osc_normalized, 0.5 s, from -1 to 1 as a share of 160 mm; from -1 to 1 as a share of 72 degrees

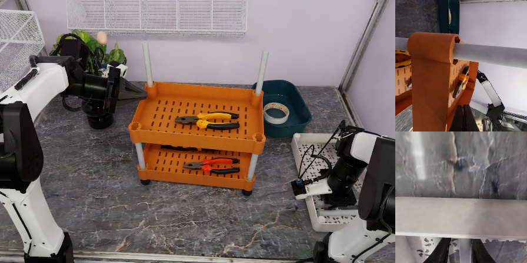R 199 -364 20, -1 3 -100, 100 -1 -1, 25. L 372 135 258, 13 -94 -31, 6 -30 95, 0. Camera -249 -4 768, 69 -1 -72, 0 -100 1

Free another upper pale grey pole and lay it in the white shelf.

[0.069, 0.197, 0.683, 0.087, -0.023, -0.038, -0.36, 0.002, 0.010, -0.097, 0.017, 0.021, 0.009, 1.00]
